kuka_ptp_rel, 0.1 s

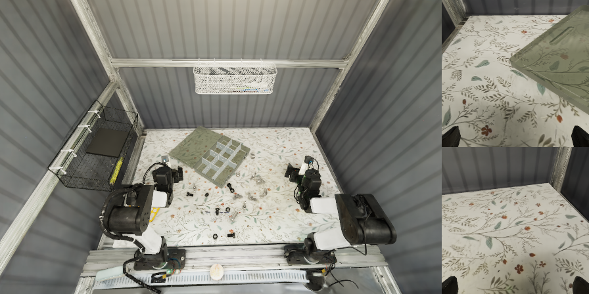R joints -2 84 16 52 11 4, 368 -343 118, 93 -20 -29, -22 -98 -1, 94. L joints -3 95 25 44 -12 -1, 397 320 78, 88 16 -44, 15 -99 -8, 94. Camera -118 68 880, 63 -2 -77, -3 -100 0

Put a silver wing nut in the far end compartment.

L: PTP_REL {A1 -0.61, A2 -2.80, A3 0.22, A4 -4.17, A5 -0.38, A6 -0.64}
